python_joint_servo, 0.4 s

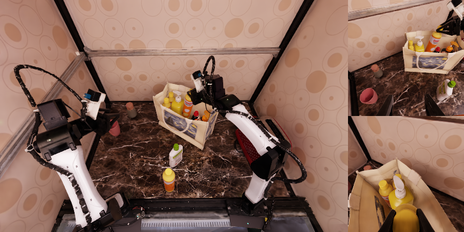R joints 34 104 110 -31 -1 -1, 470 -38 353, 77 47 -43, 51 -86 -1, 30. L joints 29 67 102 -76 52 34, 255 296 434, 79 -46 -40, -51 -86 0, 45. Camera -129 60 881, 64 -1 -77, -1 -100 0
right.servo_j([0.597, 1.812, 1.915, -0.542, -0.022, -0.012])
right.gripper.move(0.030)
left.servo_j([0.498, 1.168, 1.782, -1.325, 0.915, 0.602])
left.gripper.move(0.045)

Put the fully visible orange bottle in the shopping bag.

right.servo_j([0.579, 1.895, 1.841, -0.450, 0.010, -0.017])
right.gripper.move(0.000)
